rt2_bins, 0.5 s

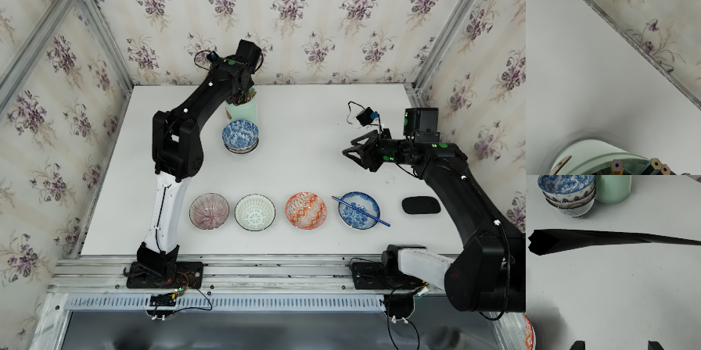R 293 -200 188, 52 62 -58, 76 -65 -1, 37. L 557 142 158, 64 25 -73, 60 -75 27, 13. Camera -179 29 818, 52 1 -85, 0 -100 -1

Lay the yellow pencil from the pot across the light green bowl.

0 128 128 128 128 128 128 150 129 128 124 128 128 128 219
